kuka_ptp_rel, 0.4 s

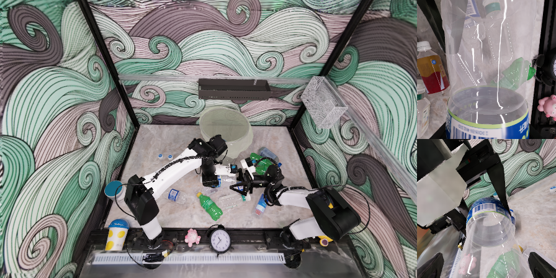R joints 26 84 21 63 -65 31, 204 -36 204, -1 100 0, 87 1 -50, 88. L joints -45 96 93 -78 11 43, 209 42 204, -1 -24 -97, -100 0 1, 61. Camera -142 84 913, 64 -2 -77, 0 -100 2

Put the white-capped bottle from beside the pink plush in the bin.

R: PTP_REL {A1 0.00, A2 0.18, A3 -0.04, A4 0.41, A5 0.43, A6 0.20}
R: GRIP(17.9)
L: PTP_REL {A1 0.02, A2 -0.06, A3 -0.02, A4 -0.09, A5 0.16, A6 -0.02}
L: GRIP(20.2)
